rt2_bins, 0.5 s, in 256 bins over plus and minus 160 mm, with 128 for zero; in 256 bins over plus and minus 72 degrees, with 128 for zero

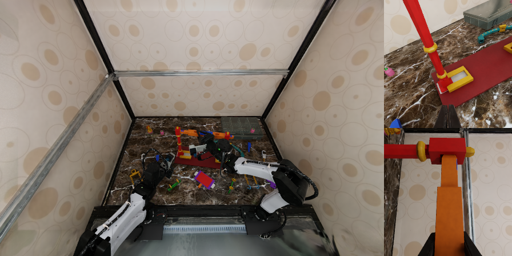R 355 21 277, 81 59 1, -1 -1 100, 26. L 257 177 146, 82 -45 -36, -54 -82 -20, 0. Camera -126 71 897, 65 -2 -76, -2 -100 0

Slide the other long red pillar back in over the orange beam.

0 128 128 128 128 128 128 219 142 151 122 120 130 101 255
